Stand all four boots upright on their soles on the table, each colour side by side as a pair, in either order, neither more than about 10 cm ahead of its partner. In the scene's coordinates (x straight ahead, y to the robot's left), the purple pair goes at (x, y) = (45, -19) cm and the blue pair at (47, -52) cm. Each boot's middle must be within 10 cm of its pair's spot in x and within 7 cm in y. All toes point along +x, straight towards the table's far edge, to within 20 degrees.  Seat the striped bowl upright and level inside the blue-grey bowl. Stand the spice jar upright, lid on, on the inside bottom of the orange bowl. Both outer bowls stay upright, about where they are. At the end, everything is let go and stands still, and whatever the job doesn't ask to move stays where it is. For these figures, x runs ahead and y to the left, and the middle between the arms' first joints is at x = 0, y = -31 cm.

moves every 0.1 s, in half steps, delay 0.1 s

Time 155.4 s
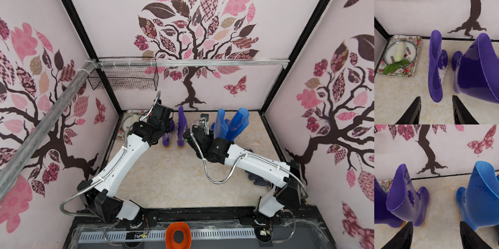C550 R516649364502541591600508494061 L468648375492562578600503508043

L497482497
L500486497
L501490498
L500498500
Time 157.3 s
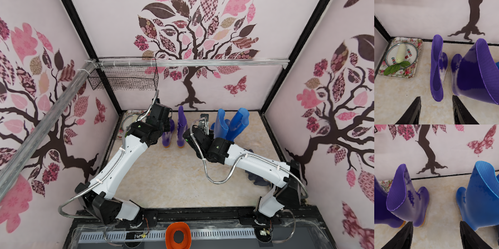C550 R516649364502541591600508494061 L467645374492560580600501509044

done
